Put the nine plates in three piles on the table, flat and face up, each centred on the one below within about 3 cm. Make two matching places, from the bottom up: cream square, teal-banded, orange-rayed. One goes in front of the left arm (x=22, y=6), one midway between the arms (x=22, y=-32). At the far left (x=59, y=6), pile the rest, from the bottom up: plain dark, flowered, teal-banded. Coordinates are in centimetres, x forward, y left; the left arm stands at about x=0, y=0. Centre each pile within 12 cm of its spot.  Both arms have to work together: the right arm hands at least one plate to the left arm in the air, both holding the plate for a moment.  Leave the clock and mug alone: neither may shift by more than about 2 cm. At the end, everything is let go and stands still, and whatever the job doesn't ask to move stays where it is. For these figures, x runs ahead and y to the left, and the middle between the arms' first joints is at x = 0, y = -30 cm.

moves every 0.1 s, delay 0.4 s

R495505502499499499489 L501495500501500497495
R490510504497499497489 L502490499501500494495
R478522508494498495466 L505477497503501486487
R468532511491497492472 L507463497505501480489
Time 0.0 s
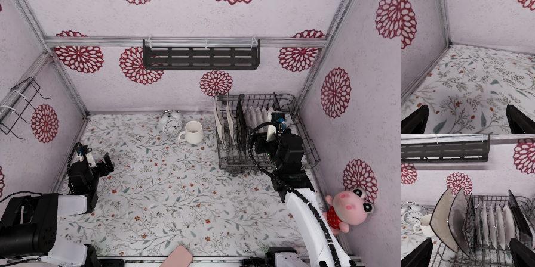C551 R556647380484520597599505516094 L395695379476531592596497526094

R459542514489497488461 L510448496506502472479
R455547517487498485474 L511444494505502467484
R457544518489499485486 L513446490502502462476
R461537520491500485500 L515452487500503459484
R473524522496502488500 L516454485497504458480
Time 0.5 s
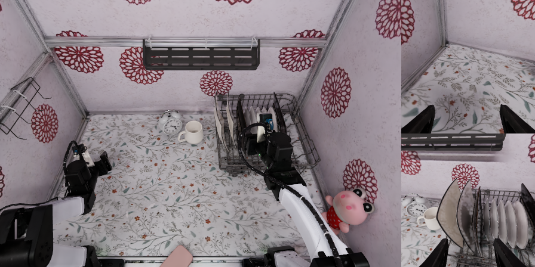C551 R547655382479528594598502521050 L397689378481531593596485525075

R480516525499502491500 L516454483496504457488
R490507523501502495500 L518451482496504457493
R494499522503502497500 L519448481497504456500
R496491516505502499500 L519447480497505456500
R497486512506501500500 L518445480497504457500
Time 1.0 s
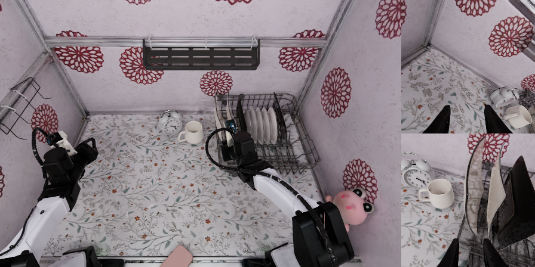C551 R529676388480549585595489528031 L401663376495527596580443520040

R497485509505501501500 L517447480497504459500
R497487508505500501500 L517448480497504461500
R497487507504500501500 L514457482497504466500
R497488507504500500500 L512463484497504471500
R497490506504500500500 L510473487497503478500
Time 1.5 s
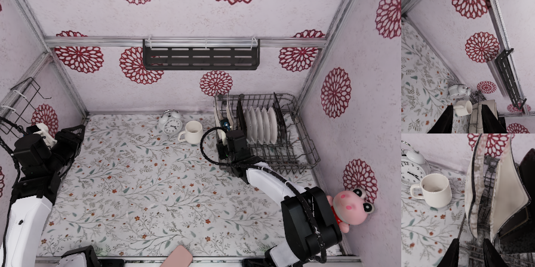C551 R528681392484552584595486527031 L405642371510525596548414517036

R498494504 L508480490498502483500
R499499502 L505487493498502490500
L502492495499501494500
L500492496500500497500
L500493497
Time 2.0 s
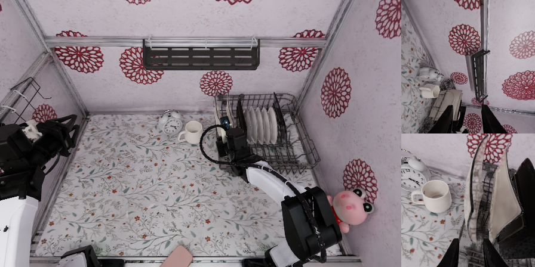C551 R527677394483548586595485527031 L410625366523520595510402518036

L500492498
L500492498
L500492498
L500495498
L500497499
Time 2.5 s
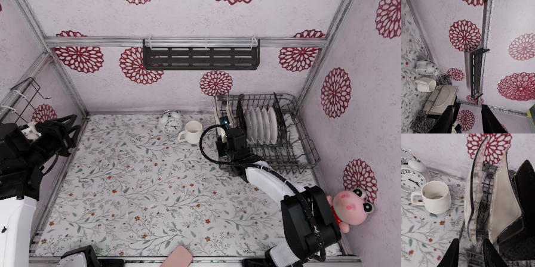C551 R527678394484548586595485526031 L411624365525521594503402521036

L500498499
L500498499
hold
hold
hold
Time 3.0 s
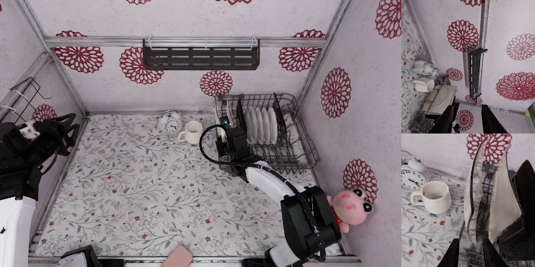C551 R527677394484548586595485526031 L411622365525520595503402520036

hold
R498504504
R496507509501501500500
R493513518
R492517524
R494515527
R496511526
R498505521
R499503517
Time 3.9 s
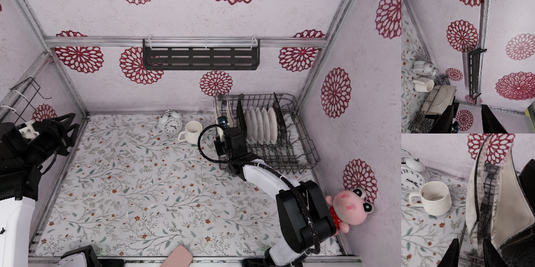C551 R525681397484548586595484526031 L411622364525520595503402520036

R501502510
R503502506
R504502503
R505501502
R504502502
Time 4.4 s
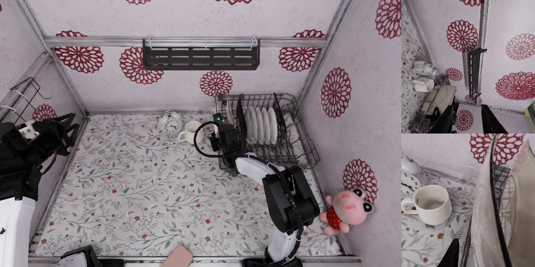C551 R522685406484547587595484526031 L411622364525520595503402520036

R505502502
R504502501
R502502500
R500502500
R499502499
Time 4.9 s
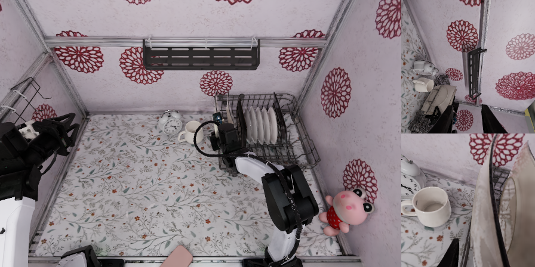C551 R522685406484547587595484526031 L411622364525520595503402520036

R499502499
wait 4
R500501499500500500470
R500501499500500500470
R500501499500500500489
R500502499500500500493
R499502499500500500493
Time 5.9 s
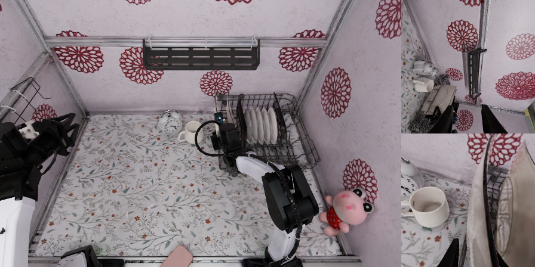C551 R523685407484547587595484526031 L411622364525520595503402520036

R500501499500500499493
R498494498
R495486498
R491473495
R488460493
R483445487
R479432482
R474416475505498501493
R469402470508497502493
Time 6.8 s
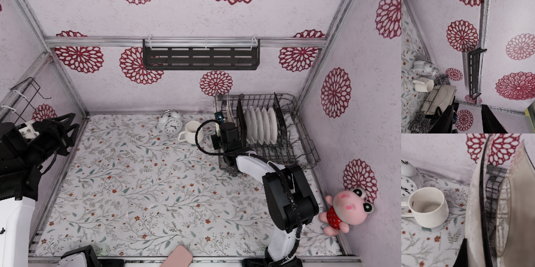C551 R523685407485548587596485525008 L411622364525520595503402520036

R467393460512493501493
R465388454517489502493
R469402454524480499493
R472417455528472496493
R478439459532467493493
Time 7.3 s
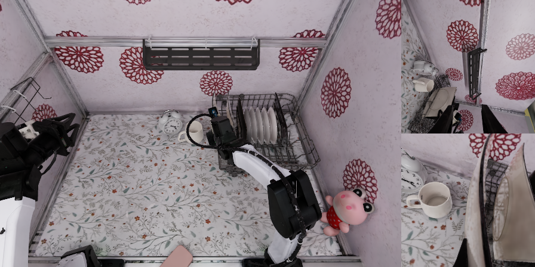C551 R519676400492558581594479525008 L411622364525520595503402520036

R485456465533467490493
R487462471536467489493
R486461474538466490493
R484463474538465491493
R481466474538463493493
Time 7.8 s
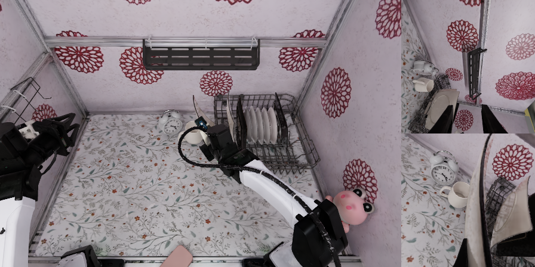C551 R511665380474553581579463549008 L411622364525520595503402520036

R478468473538461494493
R475470471538459494493
R475473469539459494493
R475476467538458495493
R476481465538458495493
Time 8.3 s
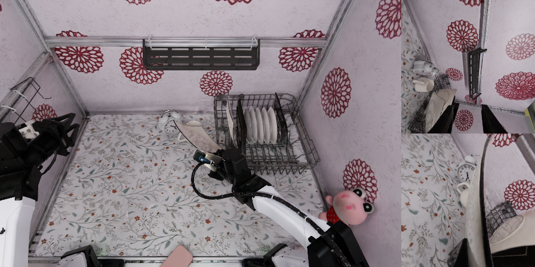C551 R511675368453544576543435563008 L411622364525520595503402520036

R478485465538458495493
R480493465537458496493
R483501465536459496493
R486505467535461499493
R486505471536463501493
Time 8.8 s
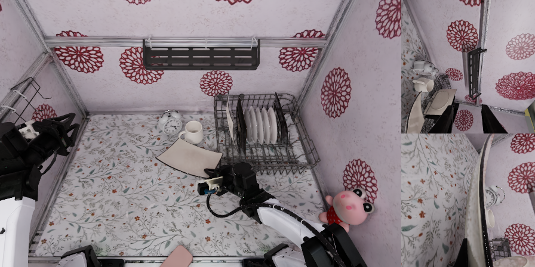C551 R508686356428538558501417556008 L411622364525520595503402520036

R486499481533469505493
R486494488530475508493
R487482497527482511493
R488477500522487512493
R489473501517490511493
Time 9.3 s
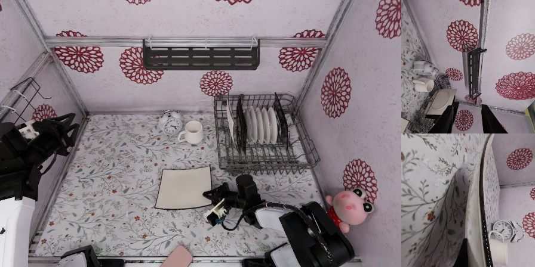C551 R507707341415544530468413537008 L411622364525520595503402520036

R489471501514491510493
R490469501512491510493
R490469501512492510493
R490470501511492510493
R490470501511492510493
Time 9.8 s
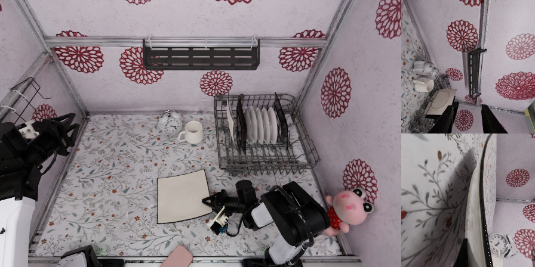C551 R506713339412540525465409521008 L411622364525520595503402520036

R491472501510493509493
R493476501508494507493
R494481501506496505493
R496486502505497504493
R497491503503499502493
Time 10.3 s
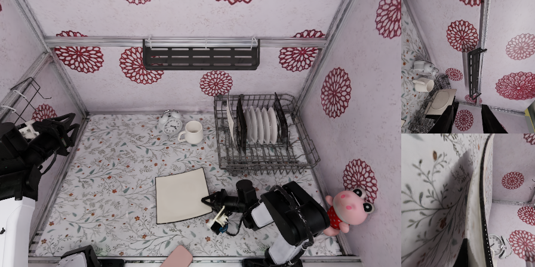C551 R505711339410536524467407516008 L411622364525520595503402520036

R499496503
R500500503
R501502502
R501504501
R501504500
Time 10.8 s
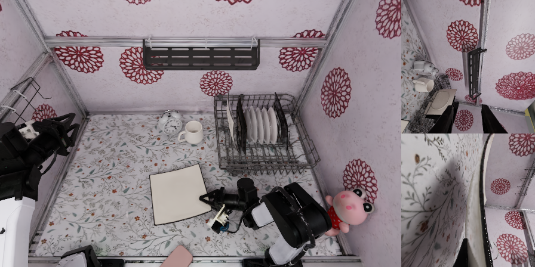C551 R504705339407529521472404508008 L411622364525520595503402520036

R501504500
R501504501
R501503501
R501502501
R501502501
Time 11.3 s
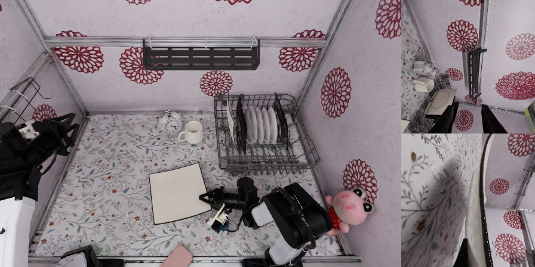C551 R503704339407529521472404508008 L411622364525520595503402520036

hold
hold
hold
hold
hold
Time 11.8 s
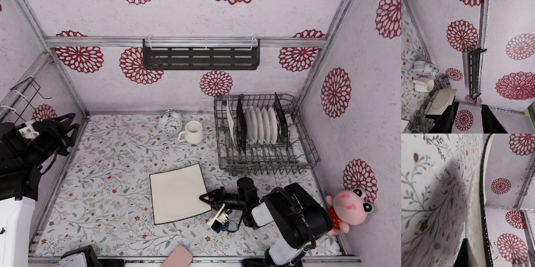C551 R504705339407530522472404509008 L411622364525520595503402520036

hold
R500505499
R500509499
R500516499
R500523497
R500524497
R500520497
R500513498504500501493
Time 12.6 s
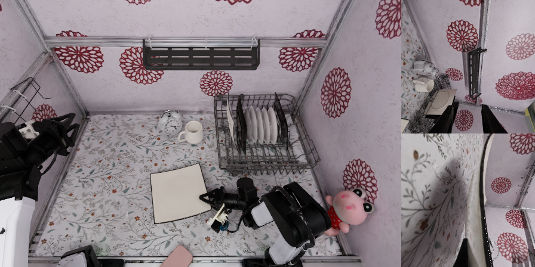C551 R504705340407530522472404509008 L411622364525520595503402520036

R500508498504499502493
R500504497504499502493
R500502496503499501493
R500500495502499501514
R501501495501499501511
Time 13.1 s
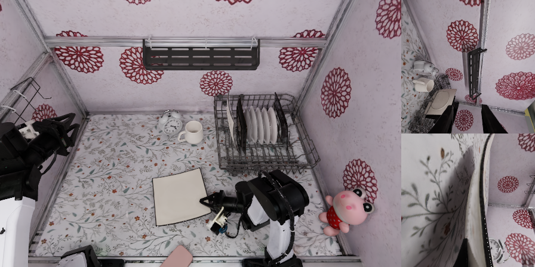C551 R504715340408531522471405511008 L411622364525520595503402520036

R501504494499499500509
R502510492495499498500
R503514491493500497500
R503515492493500497500
R503514493493500497500
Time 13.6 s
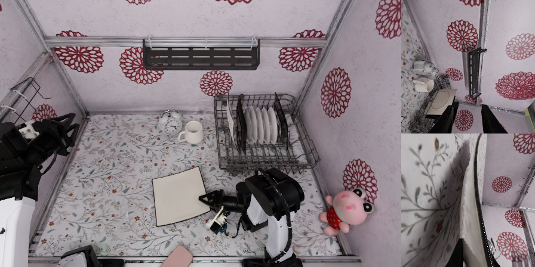C551 R503712342407526524474403504019 L411622364525520595503402520036

R502510496495500498500
R501505498497500499500
R501503499
R500502499
hold
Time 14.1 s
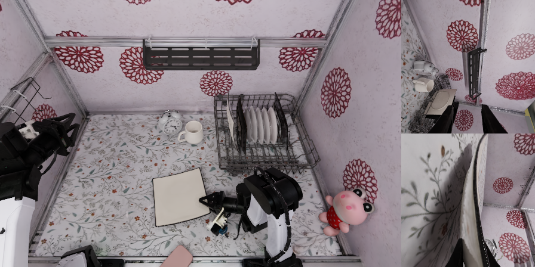C551 R504714340407528523473404506019 L411622364525520595503402520036

hold
hold
hold
R501501500500500498500
R503502499499500496500
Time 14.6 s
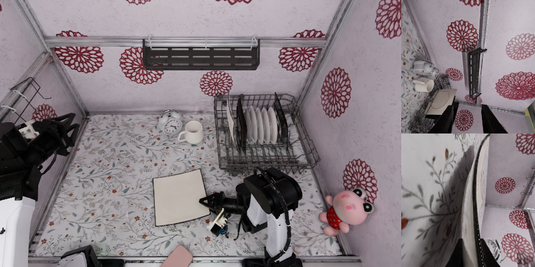C551 R504715340407529523472404508019 L411622364525520595503402520036

R505504499499500494500
R506502500500500492500
R507503501499501491500
R508505501498502490500
R508506503496503490500
R509505504494504490500
R510503505493505491500
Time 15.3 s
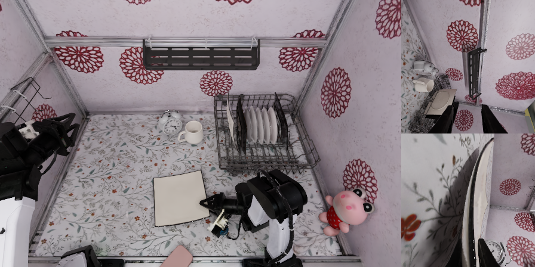C551 R505717338408534520468406511019 L411622364525520595503402520036

R512502505492506492500
R518502504490507494500
R523502502489508495500
R525497501489508497500
R523493498489507500500
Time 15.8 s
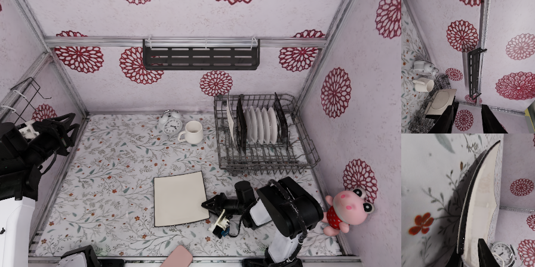C551 R507718336412544518460410519019 L411622364525520595503402520036

R518489494489505500500
R513487492489503500500
R510480497488506501500
R510474504487510502500
R513470515483519504500
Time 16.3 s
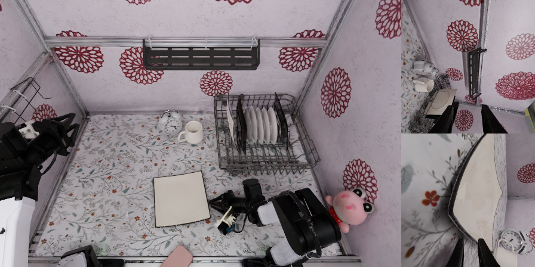C551 R515715338415547523461414532019 L411622364525520595503402520036

R515469523479526507500
R518471531476532509506
R520473537474537509506
R522474541475539510507
R523473543476541512500
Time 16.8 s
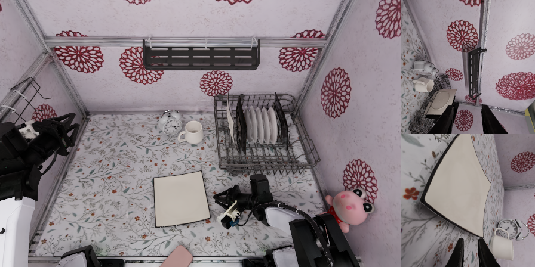C551 R518706339415546526467415541019 L411622364525520595503402520036

R525473545477543513500
R526473546478544514500
R527471547480544515500
R527470546481545515500
R527472544481545516500
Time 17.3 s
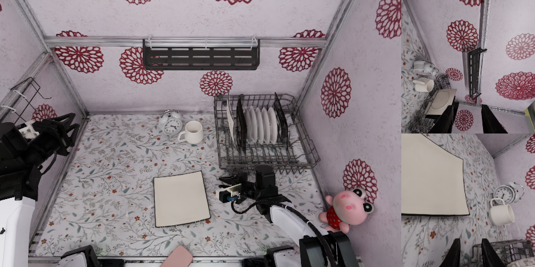C551 R523693352424543548504429570027 L411622364525520595503402520036

R527474543482545516500
R529478543482546517500
R531480543482546517500
R530482542484545517500
R530483541486544516500
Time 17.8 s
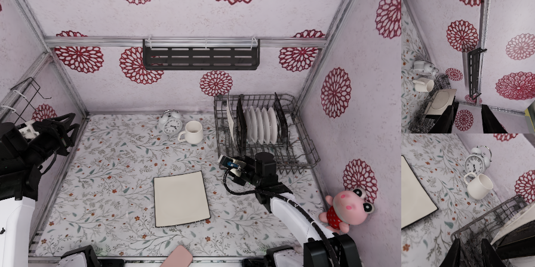C551 R529681368444544570550451571028 L411622364525520595503402520036

R526491539489538513500
R522497538491533510500
R518503530494524506500
R514505523497517503500
R512500513499511500500
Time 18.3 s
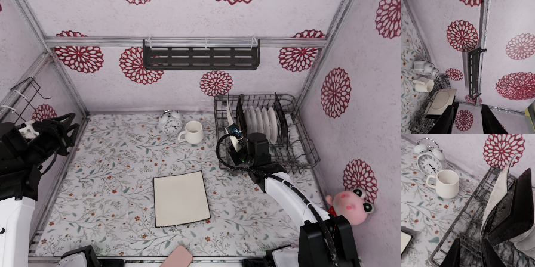C551 R534674383468549581584476548028 L411622364525520595503402520036

R510494509501508499500
R509488507503506498500
R509488506503505498500
R508489505503505498500
R508489505503505497500
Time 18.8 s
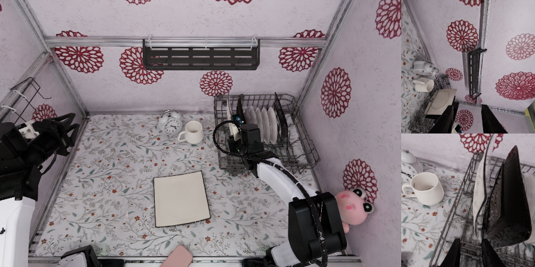C551 R537678393483555581595489528028 L411622364525520595503402520036

R507491504502504498500
R505494503501503498500
R503498500
R502501499
R501502499
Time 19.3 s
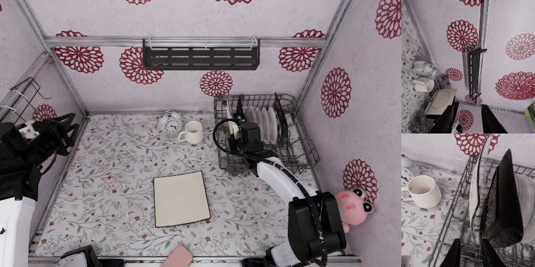C551 R538676395485554583596488524028 L411622364525520595503402520036

hold
hold
hold
R497503505
R495507511501500500500
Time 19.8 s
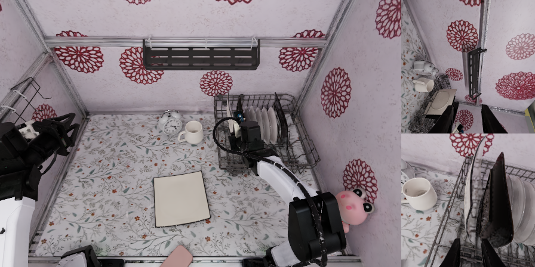C551 R540675395488554584597487522028 L411622364525520595503402520036

R492513521501501500500
R490516528
R491514531503501501500
R493510531504501502500
R495504525505501502500
R496501521504501502500
R497497514504501502500
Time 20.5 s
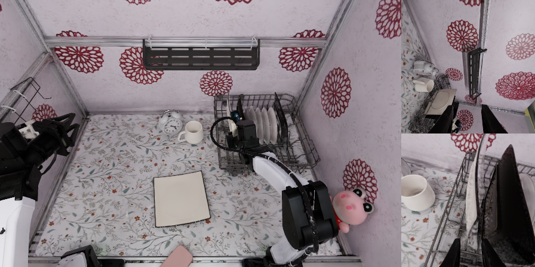C551 R538681400489556582597486522028 L411622364525520595503402520036

R498496510503501501500
R499497506503501501500
R500498505
R500499504
R500500504
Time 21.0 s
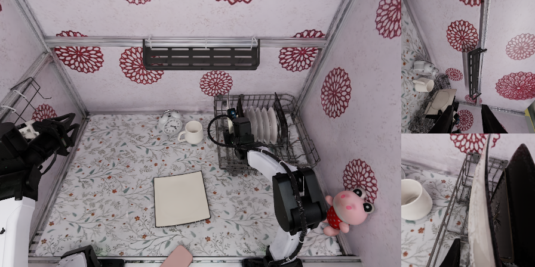C551 R536684407489555583597486522028 L411622364525520595503402520036

R500500503
R500501502
hold
hold
hold
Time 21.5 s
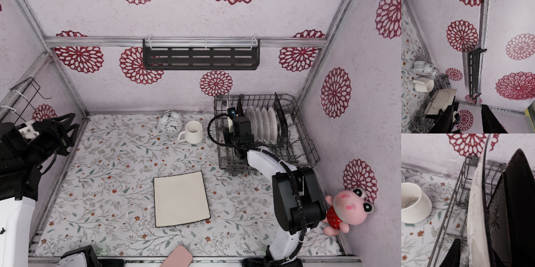C551 R536683408490553584597486521028 L411622364525520595503402520036

hold
hold
R500501499499500500473
R500501500499500500473
R500501499499500500490
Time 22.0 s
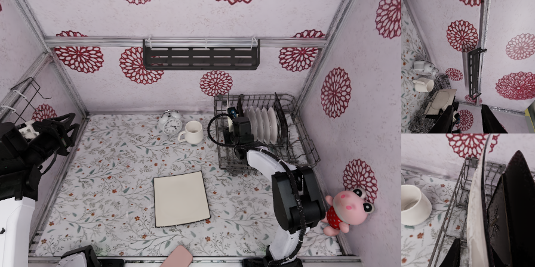C551 R536683409490552584597487520028 L411622364525520595503402520036

R499502499499498500493
R498502499499498499493
R498502499499498499493
R495493498
R494485498
